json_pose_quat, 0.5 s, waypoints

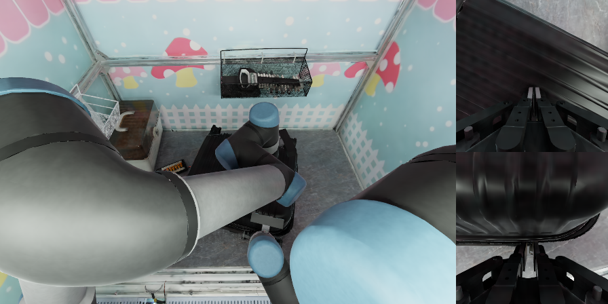R 314 -67 126, 43 -12 -90, -26 -97 1, 10. L 508 -101 233, 4 -17 -98, -98 -18 -1, 1. Camera 82 46 880, 63 -1 -78, -2 -100 -1
{"right": {"position": [0.314, -0.067, 0.126], "rotation": [0.033, 0.966, -0.127, 0.224], "gripper": 0.010}, "left": {"position": [0.508, -0.101, 0.233], "rotation": [0.054, 0.765, -0.638, 0.072], "gripper": 0.001}}

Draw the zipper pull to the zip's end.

{"right": {"position": [0.303, -0.122, 0.126], "rotation": [0.002, 0.982, -0.021, 0.187]}, "left": {"position": [0.506, -0.098, 0.228], "rotation": [0.053, 0.763, -0.642, 0.062], "gripper": 0.000}}
